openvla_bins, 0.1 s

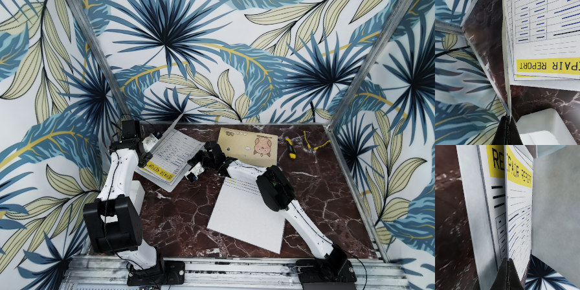R -138 84 1035, -83 3 56, -39 -75 -54, 1. L -322 40 869, -25 12 96, 69 72 9, 2. Camera 896, -1 -62 -79

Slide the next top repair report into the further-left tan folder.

128 128 128 128 128 128 0 128 128 128 128 128 128 0
